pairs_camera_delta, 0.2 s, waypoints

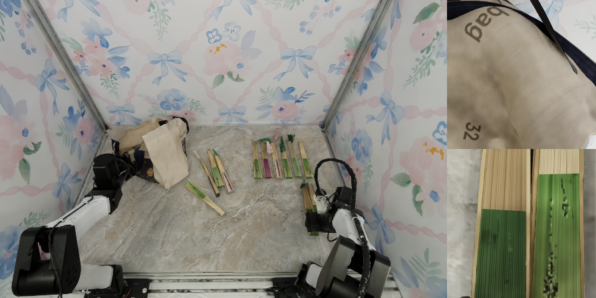R 353 283 878, 0 39 92, 100 2 0, 67. L -374 24 894, -11 -52 85, -47 -72 -51, 7. Camera 889, 0 -63 -78

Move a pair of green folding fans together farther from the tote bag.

R: position x=+2 y=-8 z=+5 rotation rx=+3.5 ry=-0.5 rz=-1.1 grip=-40 | L: position x=+0 y=+0 z=+0 rotation rx=+0.1 ry=+0.0 rz=+0.0 grip=-7
